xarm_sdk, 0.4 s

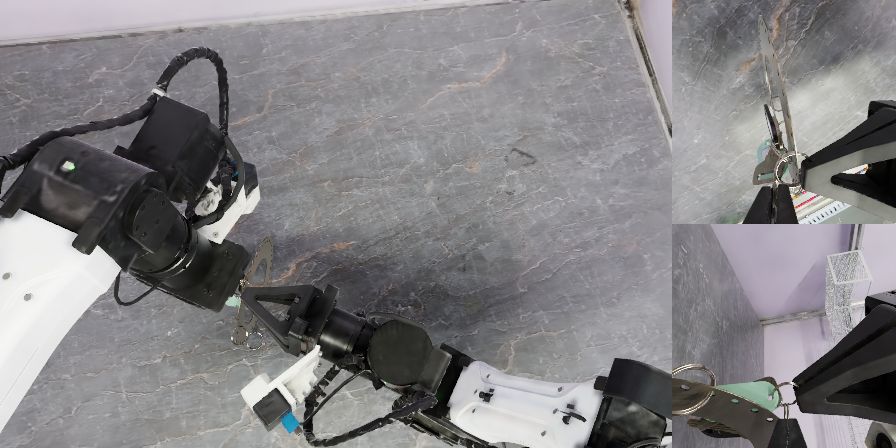R 250 85 160, 50 86 -3, 19 -8 98, 2. L 262 116 180, -9 -18 -98, -49 -85 20, 2. Camera 127 3 741, 33 -3 -94, -11 -99 0
right.set_servo_cartesian([249.5, 85.0, 159.7, 91.5, -11.7, 149.5])
right.set_gripper_position(15)
left.set_servo_cartesian([262.4, 116.3, 179.9, 168.4, -0.5, -29.9])
left.set_gripper_position(16)

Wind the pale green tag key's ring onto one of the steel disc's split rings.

right.set_servo_cartesian([248.7, 84.6, 162.8, 90.3, -11.7, 149.8])
right.set_gripper_position(0)
left.set_servo_cartesian([262.8, 117.5, 179.1, 168.8, -0.5, -29.7])
left.set_gripper_position(0)
